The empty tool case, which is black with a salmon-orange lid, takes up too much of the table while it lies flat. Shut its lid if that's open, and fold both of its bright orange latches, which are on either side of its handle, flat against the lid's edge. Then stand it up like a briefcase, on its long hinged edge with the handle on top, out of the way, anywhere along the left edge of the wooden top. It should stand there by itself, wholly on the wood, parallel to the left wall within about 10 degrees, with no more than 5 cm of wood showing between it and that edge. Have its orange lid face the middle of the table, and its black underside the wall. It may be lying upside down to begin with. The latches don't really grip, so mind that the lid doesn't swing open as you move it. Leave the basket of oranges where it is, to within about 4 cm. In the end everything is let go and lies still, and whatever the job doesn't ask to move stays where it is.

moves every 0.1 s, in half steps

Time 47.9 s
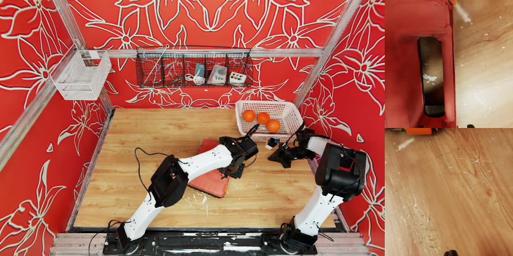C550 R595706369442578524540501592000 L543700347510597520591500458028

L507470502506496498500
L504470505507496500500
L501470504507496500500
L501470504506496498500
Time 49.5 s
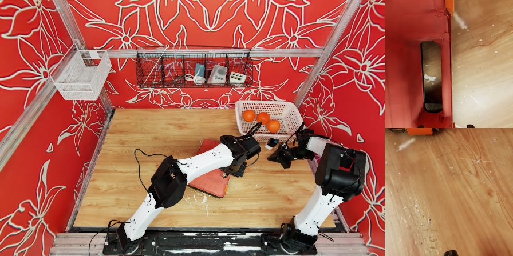C550 R595706369442578524540501592000 L544696348510597524592500460028

L499506498
L499506498
L497506500
L499506498
L499504498
hold
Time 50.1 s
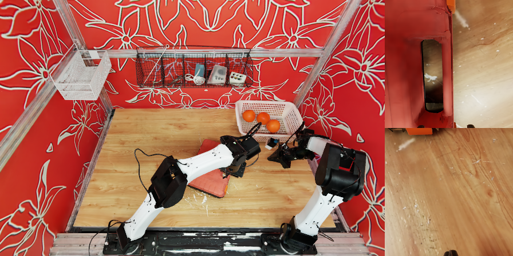C550 R595706369442577524540501592000 L544696348510597524592501460028

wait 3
L506520511496498501500
L508540521492498503500
L512560526488498504500
L512578529483498508500
L501574522484498509500
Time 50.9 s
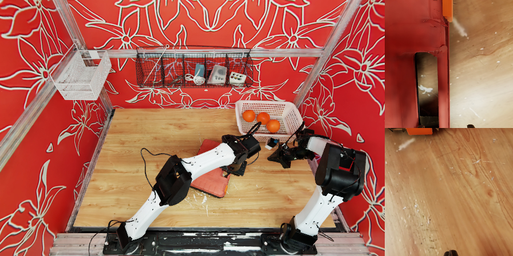C550 R595706369442577524540501592000 L546701351509597521592500461028

L500564513484500509500
L499552506485502506500
L505548506485502506500
L499546506485502506500
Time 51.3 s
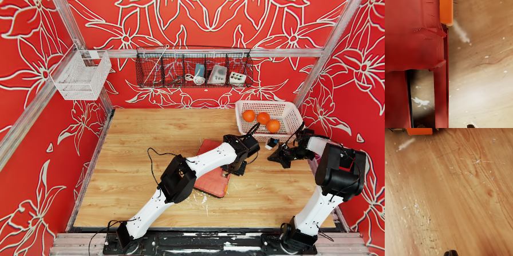C550 R595706369442577524540501592000 L548706353508598517592499461028

L495548504486500508500
L491546502486500508500
L494546502488500507500
L495546504488500507500
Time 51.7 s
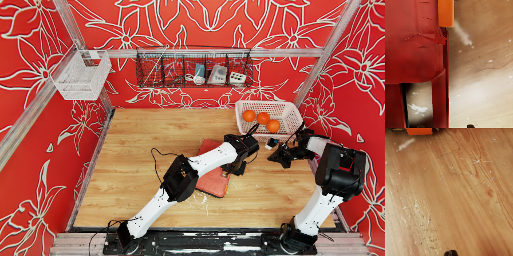C550 R595706369442577524540501592000 L548708353507599513592499461028

L494548502488502507500
L494550502489502508500
L491548502489500508500
L493548500490500507500
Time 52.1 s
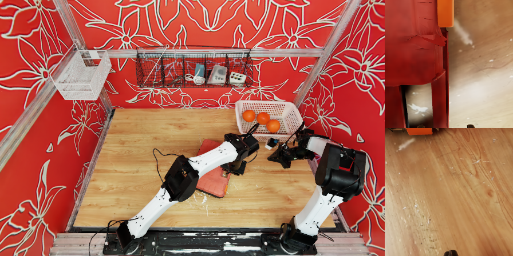C550 R595706369442577524540501592000 L548709353506599512592499461028

L492548499490500507500
L492548499490500507500
L493548500490500507500
L493540500492500506500
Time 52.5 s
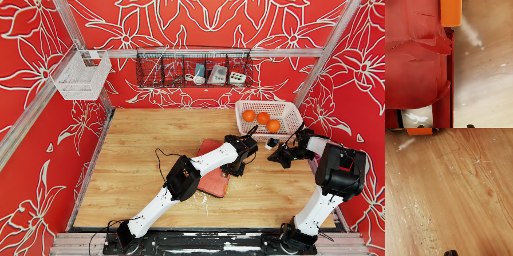C550 R595706369442577524540501592000 L547713353504600509592500461028

L498514501
L504488505
L504484505
L502488503
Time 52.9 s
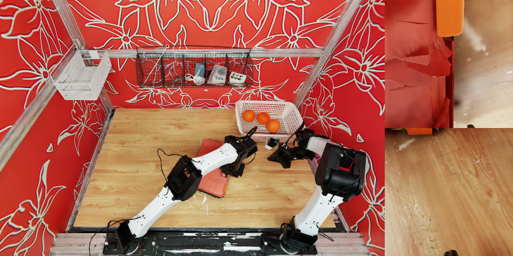C550 R595706369442577524540501592000 L547716353503600508592500461028

L499492498
L499494498
L499494498
L499494498
L499494498
L500494500
L500494500
L500494500
L500494500
L500494500
L500494500
L500494500
L500494500
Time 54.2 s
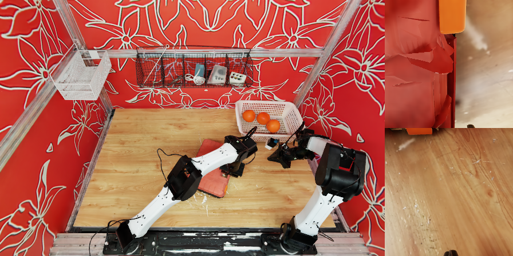C550 R595706369442577524540501592000 L547715353503600507592500461028

L500494500
hold
hold
hold
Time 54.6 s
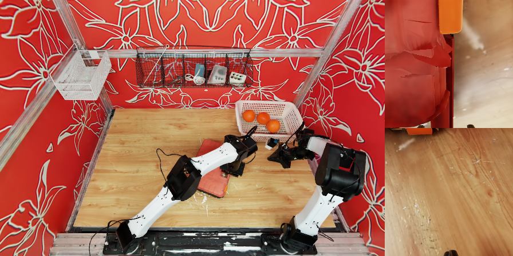C550 R595706369442577524540501592000 L547714353504600508592499461028

L499506498
L499504498
hold
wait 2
L501502502500500500472
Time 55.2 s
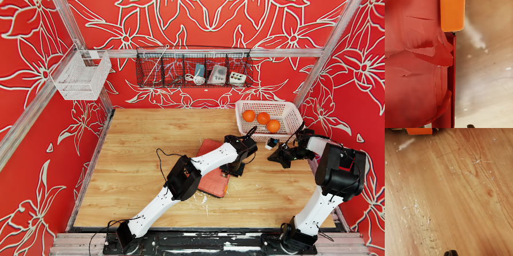C550 R595706369442577524540501592000 L546715353503600508592500461020

L501502502500500500472
L503502498500500500490
L506502498500502497489
L504502499500502497489
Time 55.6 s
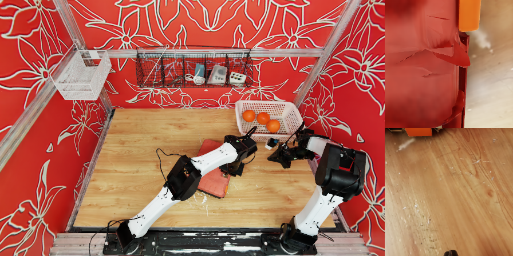C550 R595706369442577524540501592000 L546715354502600508592501462012

L504502499
L495482504504496499490
L486464508507492500490
L464444522517480500490
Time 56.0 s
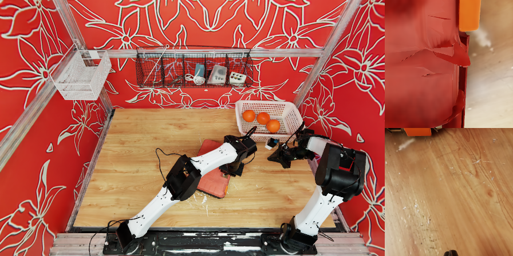C550 R595706369442577524540501592000 L546715353503600508592501462012

L446424538529468498490
L427406553539458498490
L420390570549454496490
L420384583558452494490
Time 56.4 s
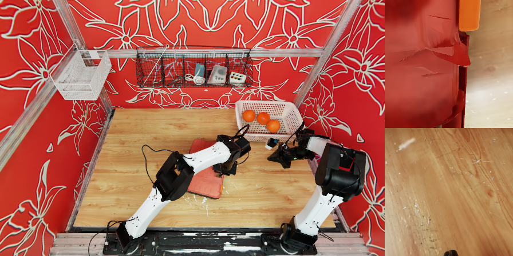C550 R595706369442577524540501592000 L535709354500599515597504477012

L420386583560452493490
L419396579559454495490
L417404573558454497490
L437420563549464498490
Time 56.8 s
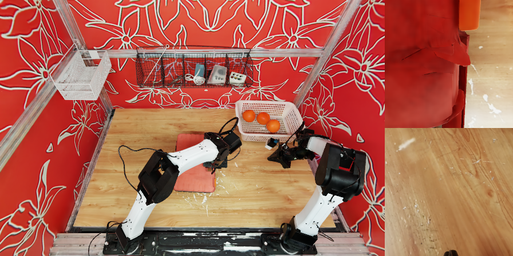C550 R595706369442577524540501592000 L524700360497595532600504497012

L433420561549464498490
L430414563553464498490
L436420555547468500490
L426412558550466500490
